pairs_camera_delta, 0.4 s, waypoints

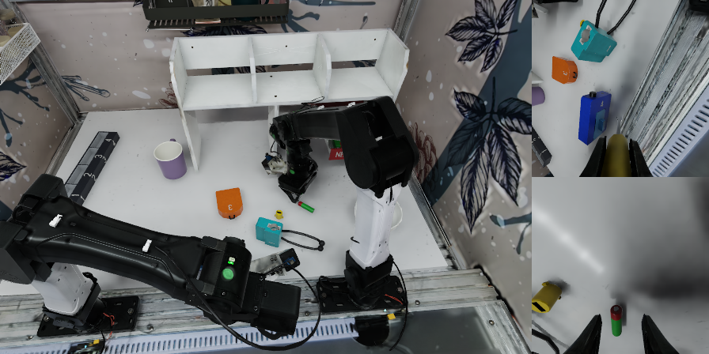R 92 50 847, 8 70 71, 58 -61 54, 37. L -51 195 590, 3 15 99, 42 90 -15, 19. Camera 712, -1 -65 -76

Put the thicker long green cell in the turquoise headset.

R: position x=+10 y=+5 z=-9 rotation rx=-9.0 ry=+10.9 rz=-8.7 grip=+1 | L: position x=+0 y=+0 z=+0 rotation rx=+0.1 ry=+0.0 rz=-0.1 grip=-19
